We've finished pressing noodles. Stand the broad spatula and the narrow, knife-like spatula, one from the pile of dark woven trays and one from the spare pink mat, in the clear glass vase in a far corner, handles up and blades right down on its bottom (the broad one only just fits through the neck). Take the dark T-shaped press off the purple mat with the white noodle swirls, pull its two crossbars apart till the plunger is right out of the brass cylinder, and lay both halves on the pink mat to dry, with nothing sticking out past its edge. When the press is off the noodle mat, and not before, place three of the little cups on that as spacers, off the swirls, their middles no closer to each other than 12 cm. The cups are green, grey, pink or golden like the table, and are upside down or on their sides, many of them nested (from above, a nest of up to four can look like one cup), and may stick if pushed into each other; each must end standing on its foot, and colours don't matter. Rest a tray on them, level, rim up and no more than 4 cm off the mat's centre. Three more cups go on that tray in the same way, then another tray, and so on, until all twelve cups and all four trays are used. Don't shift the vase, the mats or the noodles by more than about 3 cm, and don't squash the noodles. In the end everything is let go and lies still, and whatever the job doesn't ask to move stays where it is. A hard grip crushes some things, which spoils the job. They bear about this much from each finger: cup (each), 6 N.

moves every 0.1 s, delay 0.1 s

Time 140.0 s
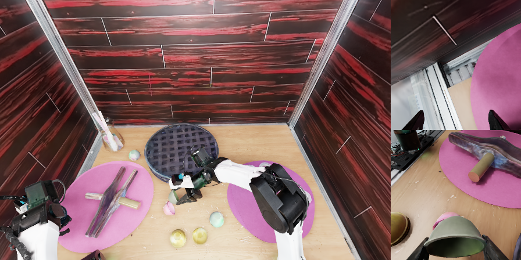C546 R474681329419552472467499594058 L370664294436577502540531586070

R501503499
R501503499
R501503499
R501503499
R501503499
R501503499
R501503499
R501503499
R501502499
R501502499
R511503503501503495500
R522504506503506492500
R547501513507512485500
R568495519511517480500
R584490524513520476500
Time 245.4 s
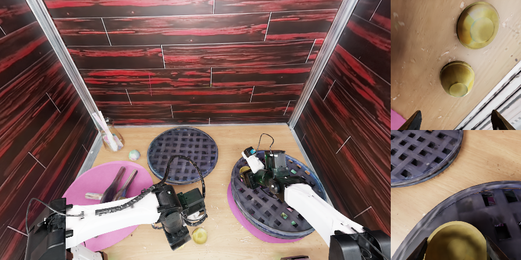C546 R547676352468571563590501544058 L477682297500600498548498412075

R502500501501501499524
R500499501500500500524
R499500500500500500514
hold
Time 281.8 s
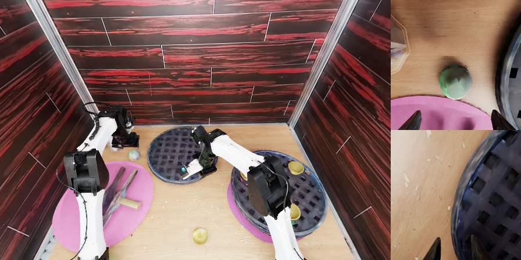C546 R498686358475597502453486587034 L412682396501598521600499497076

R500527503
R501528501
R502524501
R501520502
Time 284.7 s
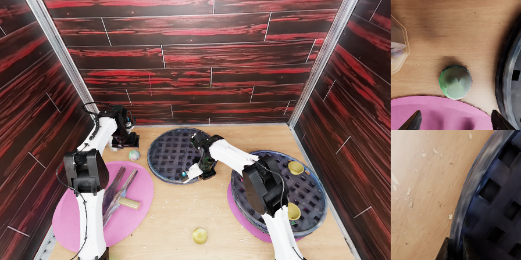C546 R499692357476597500453489587016 L412682396501598521600499497076

R499477503502501502490
R498480505503501502490
R497481506504501502490
R497481506504501503490
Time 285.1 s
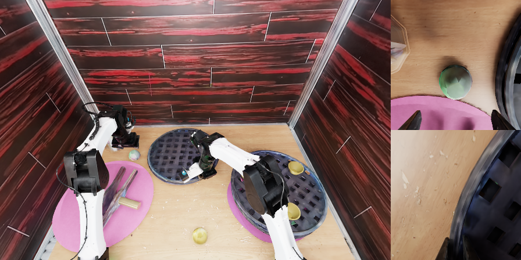C546 R499691356477597499453490587016 L412682396501598521600499497076

R497481507504501503490
R497481506504501503490
R497482506504500503490
R497484506504500503490
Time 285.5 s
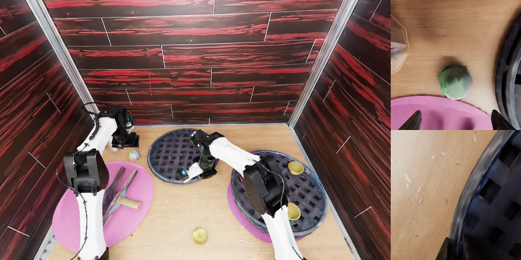C546 R500691356478597498453491588016 L412682396501598521600499497076

R496485507505500503490
R495486507505500503490
R496489506504500503490
R497494505503500502490
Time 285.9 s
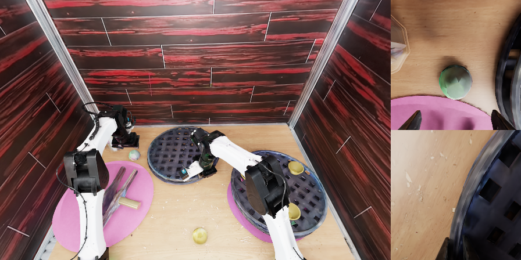C546 R499687357476597501453488587016 L412682396501598521600499497076

R498500503
R498503502
R499503501
R500503501
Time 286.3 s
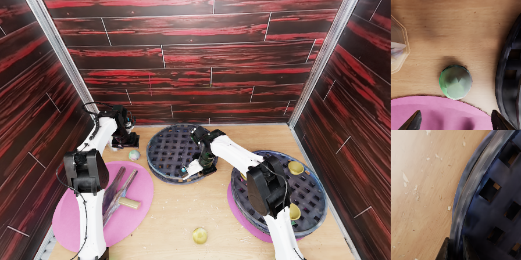C546 R499686358475597502453486587016 L412682396501598521600499497076

R500503500
R500503499
R500503499
R501503499
R501503499
R501503499
R501503499
R501503499
R501503499
R502497496499501499490
R504492494498502499490
R508476489498505499490
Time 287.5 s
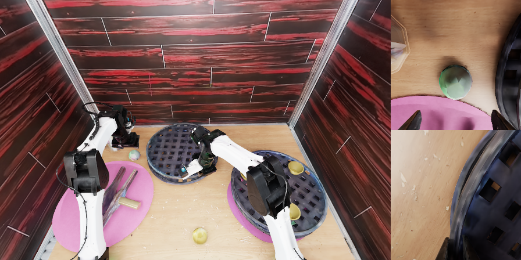C546 R499686358475597503454485587016 L412682396501598521600499497076

R511460485499507499490
R515442479501510500490
R518428477504513502490
R526433468504518502490
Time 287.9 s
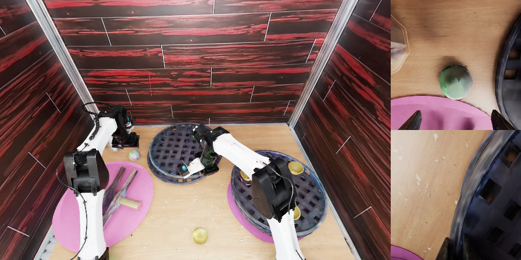C546 R502675353475597504461486591016 L412682396501598521600499497076

R533447460503522501490
R545472447499526499490
R552490442497529498490
R556500443497532498490
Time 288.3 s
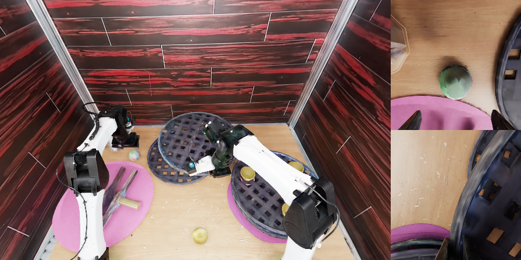C546 R514661337476596512482483597016 L412682396501598521600499497076

R556500448499534498490
R557499454501535499490
R559500455501535499490
R563503458500535498490
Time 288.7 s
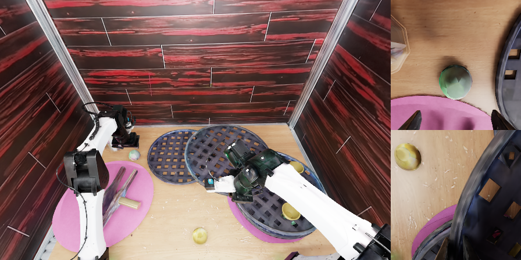C546 R530660317479596518513484598016 L412682396501598521600499497076

R566504459498534496490
R558507467498530496490
R551509473497525495490
R536513482497518495490
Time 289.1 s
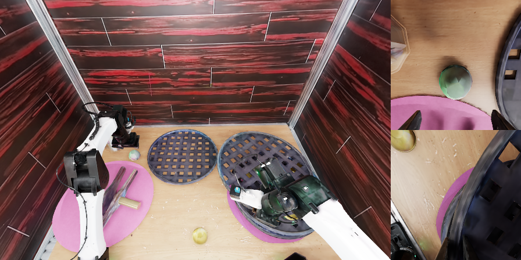C546 R547660306484595526543483589016 L412682396501598521600499497076

R526515489497512495490
R516517494497506495490
R510517498498504496490
R507516501499502496490
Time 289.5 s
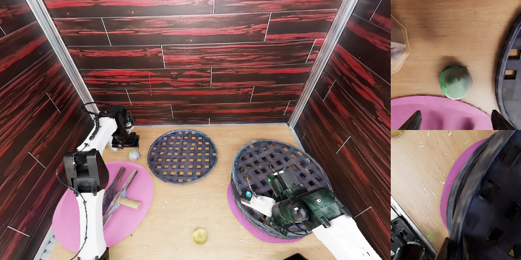C546 R552664302488596524551486585016 L412682396501598521600499497076

R505515503500502497490
R505514505501501497490
R505514505502501497490
R505512505502501497490
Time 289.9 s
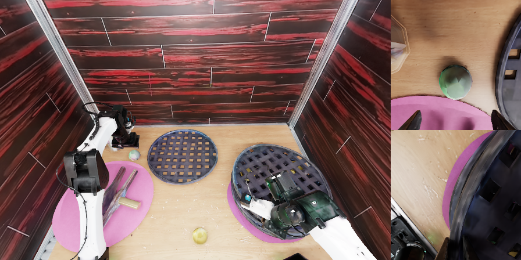C546 R552668301488597523551486585016 L412682396501598521600499497076

R504510504501501497490
R504508504501501497490
R504507502500501497490
R504506501
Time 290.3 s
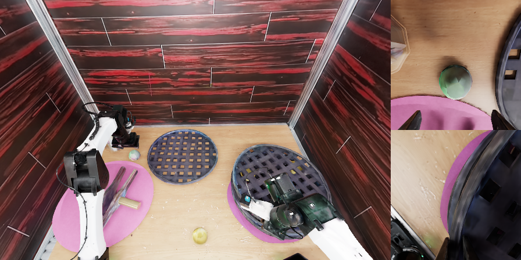C546 R553670302489596525551484584016 L412682396501598521600499497076

R504505500
R504504500499501497490
R504504500499501497490
R504504500499501497490
R504504500
R503503500499501498518
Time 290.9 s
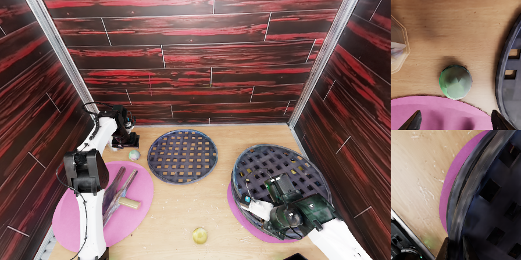C546 R553671302490596525551484584016 L412682396501598521600499497076

R503502500499501499518
R502499500499501499515
R500497497
R499498496
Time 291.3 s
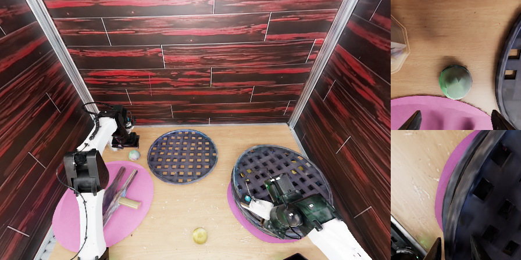C546 R554671303492596527552481583033 L412682396501598521600499497076

R499498496
R498498496
R498498495497500502500
R498498495497499502500
R498497496
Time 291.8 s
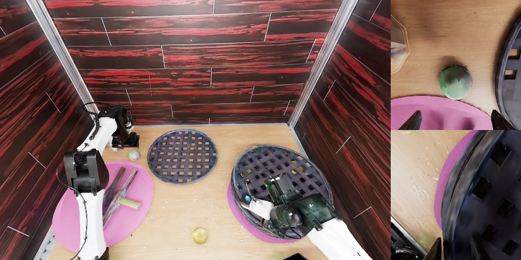C546 R554671303493596526552481583033 L412682396501598521600499497076

R498498496
R498499497
R498500497
R499500498
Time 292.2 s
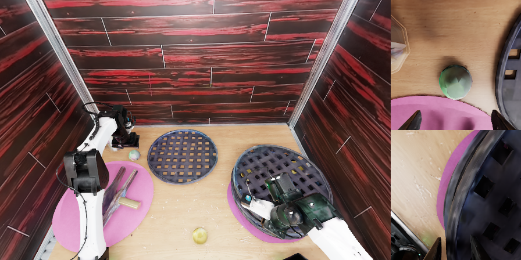C546 R554670302491597525552483584033 L412682396501598521600499497076

hold
hold
hold
hold
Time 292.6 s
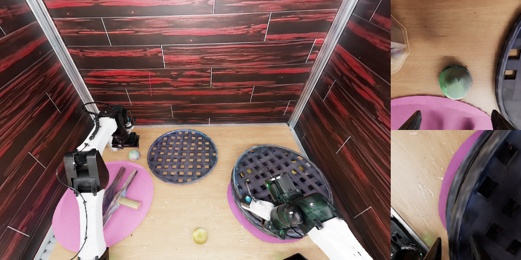C546 R554670302491597524551484584033 L412682396501598521600499497076

R500496500 L500503502
R501494499500501499500 L500507504501500500500
R498485501499503501500 L500519504
R495479502499506503500 L499530503
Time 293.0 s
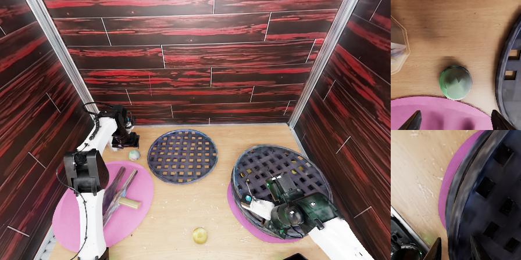C546 R554668302490596525551483584033 L413684396501598521600499497076

R482474511495517510540 L499534503
R470473518491526517540 L499531507
R452473532485537526524 L499525511504500500500
R440473542481545531500 L499523512503500500500
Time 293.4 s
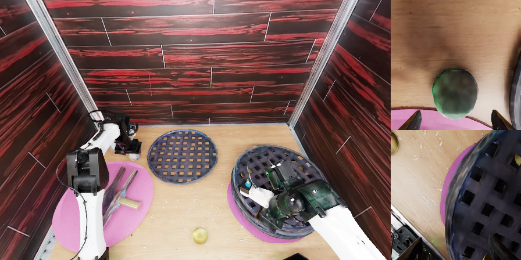C546 R547658309482596523568495573074 L413695395502598519600499497076

R432471548476549534500 L499519510
R428469552474551535500 L499520507
R427469553471551535500 L499518502
R426472553467550534500 L500516501
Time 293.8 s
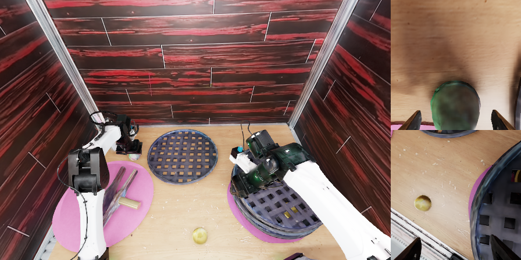C546 R527649327461591515589533532076 L413697398502597522600499497076

R426481552462548532500 L500513500
R427488551458546530500 L499513500
R427493550454543527500 L500513499
R428495550451541526500 L500513499
